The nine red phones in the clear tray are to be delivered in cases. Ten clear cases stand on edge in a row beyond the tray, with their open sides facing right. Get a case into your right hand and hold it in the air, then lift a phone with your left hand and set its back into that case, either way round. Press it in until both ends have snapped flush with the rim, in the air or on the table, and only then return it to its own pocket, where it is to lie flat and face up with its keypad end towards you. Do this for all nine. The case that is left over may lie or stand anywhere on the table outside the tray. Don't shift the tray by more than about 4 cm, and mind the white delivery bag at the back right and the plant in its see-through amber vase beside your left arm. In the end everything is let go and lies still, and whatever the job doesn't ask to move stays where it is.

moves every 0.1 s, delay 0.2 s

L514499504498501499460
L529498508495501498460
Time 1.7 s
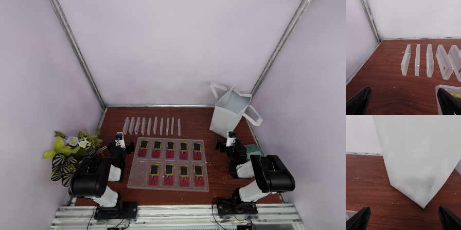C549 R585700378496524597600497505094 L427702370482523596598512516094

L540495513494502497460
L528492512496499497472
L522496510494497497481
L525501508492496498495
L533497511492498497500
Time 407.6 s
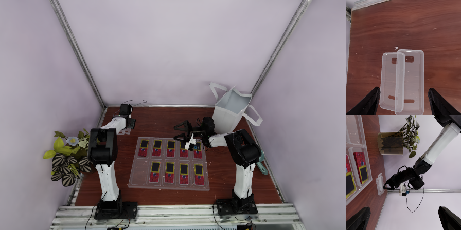C549 R507685368401501489499400502094 L423712408477581554596528500069

L499501503
L498501503
L498501502
hold
hold
hold
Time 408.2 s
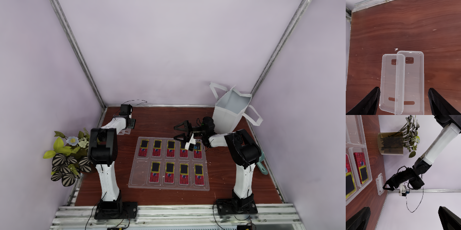C549 R507685368401501489499400502094 L423713408477580555596529499069

hold
hold
hold
hold
hold
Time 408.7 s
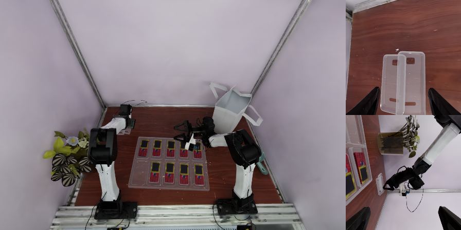C549 R507685368401501489499400502094 L422713409476580555596529499069

L502503499500500503500
L502505499500500506500
L503506499500500508500
L503503500500500506500
L504500502501500504500
L505497502
L504497502
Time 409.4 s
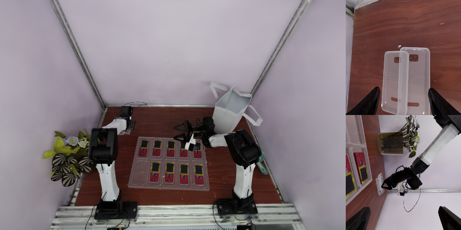C549 R507685368401501489499400502094 L421715408471579554594534500069

L505498501
L505498501
L505498501
L503498501
hold
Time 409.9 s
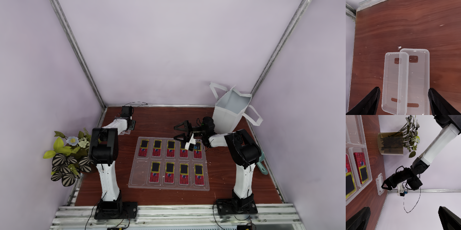C549 R507685368401501489499400502094 L421715408470578555594535500069

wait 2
L501505499499500500500
L502510498498500500500
L502511498
L502514498497500500500
L501513497497500500500
L500513498497500500500
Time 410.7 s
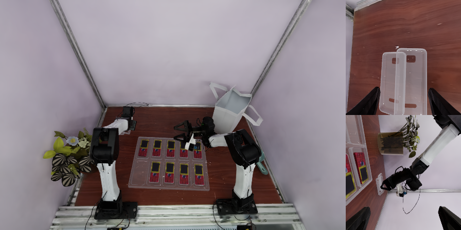C549 R507685368401501489499400502094 L422716408470579554593536499069

L500510498
L500511498497500500500
L500511498
L500511498497500500500
L500507499
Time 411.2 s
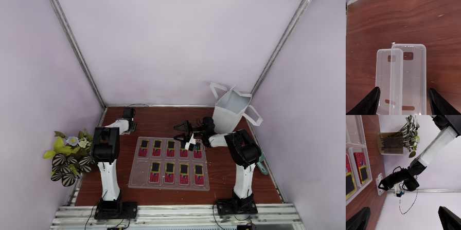C549 R507685368401501489499400502094 L422720407470580551593536498069

L500504499
L500502499
hold
hold
L500501500499500500481
L500501500499500500481
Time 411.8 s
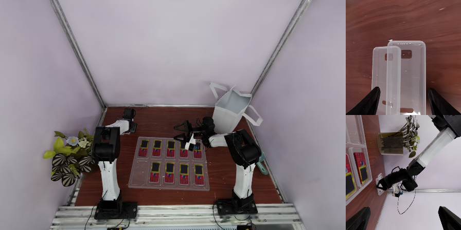C549 R507685368401501489499400502094 L422722407470581550593536498069

L500501500499500500490
hold
hold
hold
L500486501503500500500
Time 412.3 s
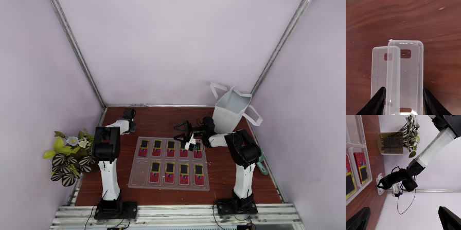C549 R507685368401501489499400502094 L422722407470581550593536497052

L500470503507500500500
L500456504510500500500
L501454504511500499500
L502444504514500499500
L503441502515500499500
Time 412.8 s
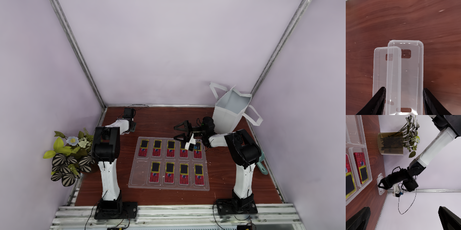C549 R507685368401501489499400502094 L422719407470581551593536498052

L503445501515500499500
R499502500492500499500 L511451493510508498500
R498504499484500498500 L517459486505515497500
R498505499478500498500 L525468477500522496500
R497507499474500497500 L530475471498526495500
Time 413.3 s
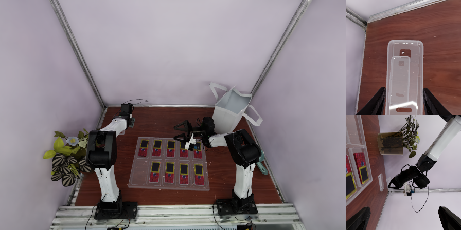C549 R507685368401501489498400505094 L423704407472574560593536500052

R497509499472500497500 L533482466496528495500
R497510498471500497500 L534485464495529494500
R496510497471499497500 L535485464494530494500
R495510496470499496500 L536484464495530494500
R495510495470499496500 L536485462494530494500
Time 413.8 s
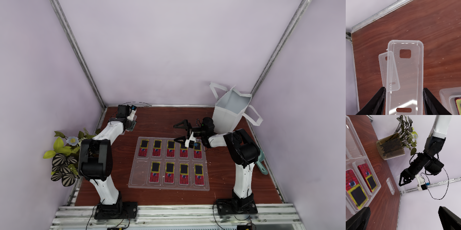C549 R507686367401501489495406533094 L433698398493579561591530471052

R494510495470499496500 L536486461494530494500
R494511495470499496500 L537487460494530493500
R494512495470500496500 L538487458494531493500
R495511495470500496500 L538486457494531493500
R495511495470500496500 L538485457494531493500
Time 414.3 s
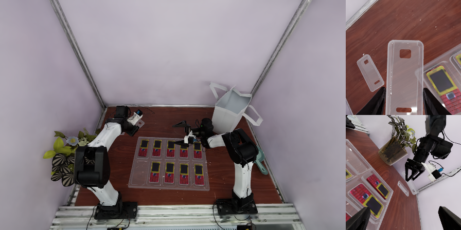C549 R506687366401502488491423563094 L444696387516584551578521441052

R495512496470500496500 L538484457494531492500
R495513495469500496500 L537481459495531492500
R495513495469500496500 L537477460496530491500
R495512495470500496500 L536476459496530491500
R495511495470500496500 L536477458495530491500
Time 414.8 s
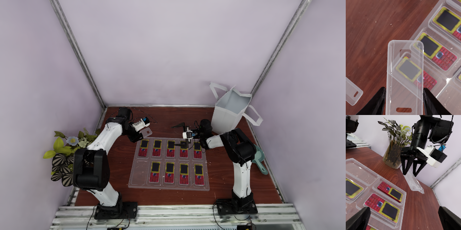C549 R505688365401502487488449585094 L456696374536588531553508416052

R495511495470500496500 L535479457494530491500
R494511494470500496500 L526483467496522492500
R492511494470500496500 L517488476497513493500
R478508493476498496500 L509492485498506494500
R466504492483497497500 L507492490499504495500
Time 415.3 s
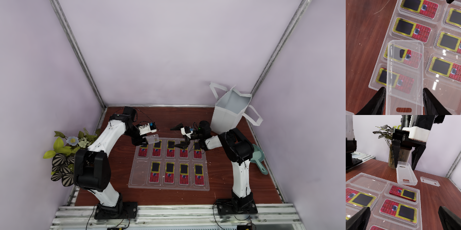C549 R504689364401502486486481597094 L468691364547587513525501403052

R459501493488496498500 L507492491499503495500
R469500496492498499500 L507492492499502495500
R476502498494499499500 L506492494500502495500
R480503499495500499500 L505493496501501497500
R478502498497500499500 L503494497
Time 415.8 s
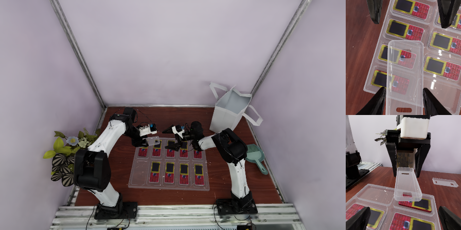C549 R493689360402502480480498598094 L469691361550586509521498402052

R479501496 L501495498
R482502497498499499500 L500498499
R485503499
R487503500 L499502500
R488504499 L499502500
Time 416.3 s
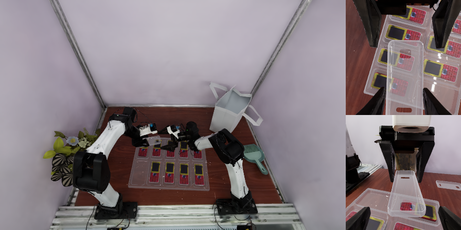C549 R486688358402502479479500598094 L470689361552585510520499402052

R487504498 L499502500
R487503498499499500500 L499502500
R490504499 L499502500
R493503500 L499502500
R496503500 L499502500
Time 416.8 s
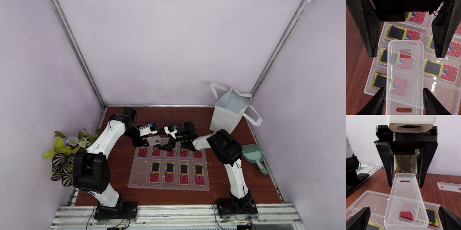C549 R483688358403502478478501598094 L470689361552585510520499402052

R496502500 L499502500
R496502500
R496502500
R496502500
R497501499
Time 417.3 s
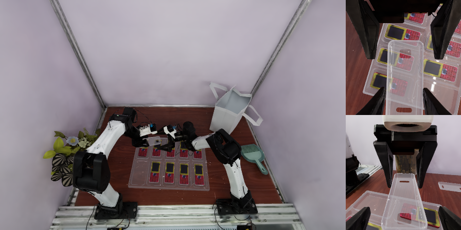C549 R482688358403502478478502597094 L470689360552585509520499402052

hold
hold
hold
hold
R500499500500500500460
R500499500500500500460
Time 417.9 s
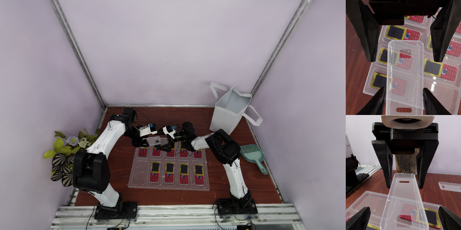C549 R481689358403502478478502597094 L470689360552585509520499402052

R500500500500500500460
R500499500500500500460
R500499500500500500460
R500500500500500500460
R500499500500500500460
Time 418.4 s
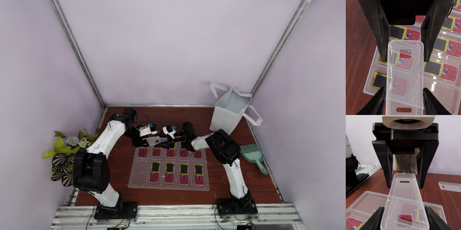C549 R481689358403502478478502597054 L470689360551585510520499402052

L500500500500500500522
L500500500500500499522
L500500500500500499513
hold
hold
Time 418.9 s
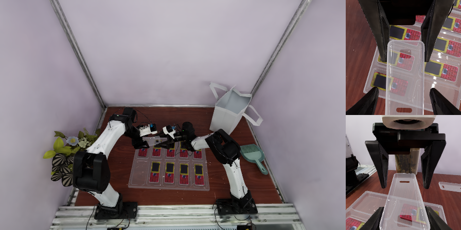C549 R481689358403502478478502597054 L470689360551585510520499402073

hold
R515499504500501500490 L501494500
R530499508 L501490500
R542500510500501500490 L501485500
R537496508 L501485501
R537489505503502501490 L501485500
R538484502505502502490 L501487499
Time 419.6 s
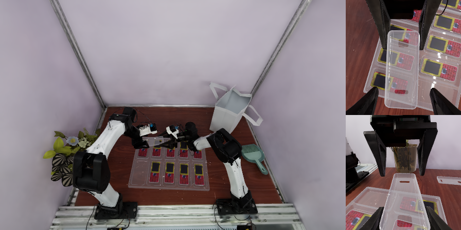C549 R488692361402503480480506598054 L470688361551585510520499402074

R544484501505503502490 L501486498
R535485502506502502490 L501487499
R537486504505503502490 L500494501499495499489
R538485502505503501490 L498501503500490499489
R544484501505504501490 L497505505500485499493
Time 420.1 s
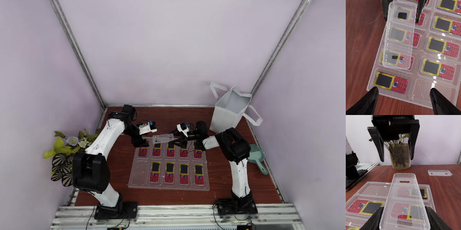C549 R502691365401504487487507599054 L470685361551585510520499402071

R543473505505505501490 L495508507501483499500
R538465507504505501490 L494507511503481499500
R532461506503504501490 L494507514504480499500
R528460503502503500490 L494506514504480499500
R527461502500503500490 L493505516504480500500
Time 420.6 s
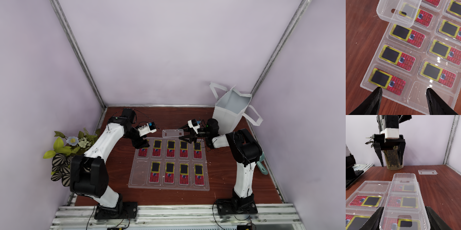C549 R515683369400503495495503600054 L469689360551585516536496407063

R526459503499503500490 L493505517504480500500
R518469501 L494502515504485500500
R511481499 L493505515504482500500
R505493497 L492507516505478499500
R504497497 L490511517505474499500
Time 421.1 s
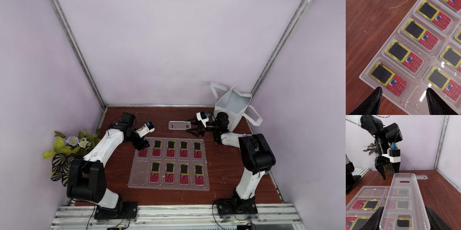C549 R524670372400502501501501600054 L466694362547584526555496416063

R504496497 L491510519505472499500
R504495497 L491509523506471499500
R504495497 L491508524507470499500
R503495498 L489508523507469499500
R502496498 L489507524508469499500
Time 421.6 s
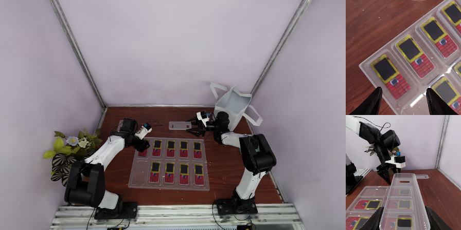C549 R524670372400503500500503600054 L463702364537585538576495435063

R501498499 L489506523508468499500
L489506523508468499500
L490509520507468499500
L490511517507469499500
L492509513506476500500
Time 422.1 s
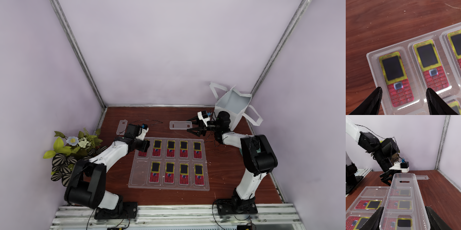C549 R525668371400502500500502600054 L461708367523584550593496464063

L492509511504482501500
L492507511503487502500
L494509509501491502500
L495510506500493502500
L496509505500494503500
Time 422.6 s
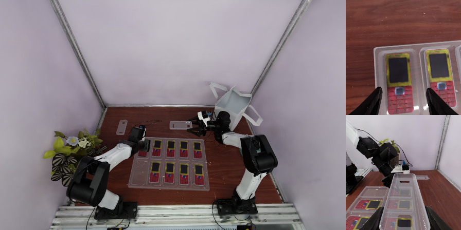C549 R525668371400502500500502600054 L459713368512583555599496485063

L496509505501495503500
L496510505500495503500
L496508505501496503500
L496505505501496502500
L497502505502497502500
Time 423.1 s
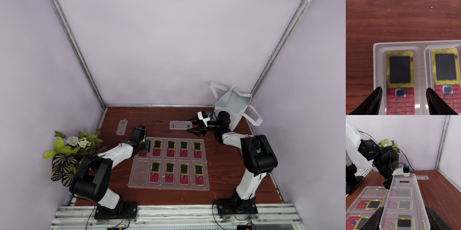C549 R525668371400502500500502600054 L459716367509585553599496489063

L497501505502497502500
L497501505502498502500
L497501505502498503500
L497501504502498502500
L498501503
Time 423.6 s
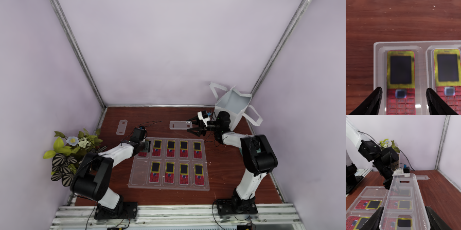C549 R525668371400502500500502600054 L458717368508584553600497491063

L499500502
hold
hold
hold
hold
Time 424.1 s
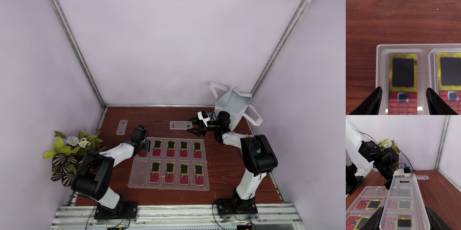C549 R525668371400502500500502600054 L458717369505584554600499493063

L500507498497500501500
L499514497495500502500
L498519495494500502500
L498519495494500502500
L498514496495500501500
L499512497496500501500
